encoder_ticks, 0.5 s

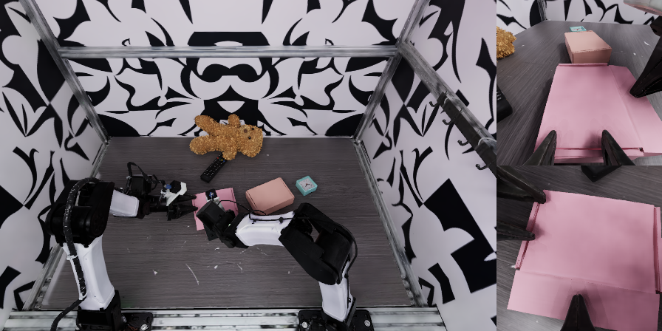R joints 56 110 62 -6 20 26, 308 41 52, 59 26 -76, 39 -92 -2, 0. L joints -4 117 50 20 66 47, 376 128 54, 20 -93 -31, -98 -21 -1, 45. Camera -120 -52 878, 63 -2 -78, -1 -100 1
2680,3301,2759,1983,2274,2348,0,2004,3384,2621,2276,2805,2581,45

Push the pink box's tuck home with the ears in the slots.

2685,3310,2745,1986,2286,2355,0,2001,3387,2614,2261,2792,2582,45
